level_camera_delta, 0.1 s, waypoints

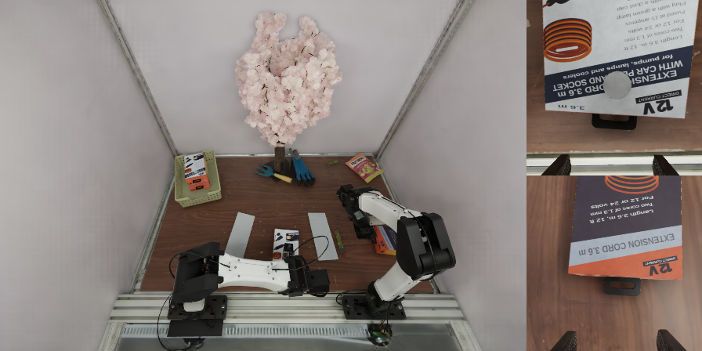R 405 807 374, 55 84 -5, -8 -1 -100, 59. L 62 817 200, -3 95 31, 100 5 -7, 59. Camera 887, -2 77 64, 100 2 0

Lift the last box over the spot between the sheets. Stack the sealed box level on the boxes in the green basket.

R500500500500500500501 L500490500518500494501
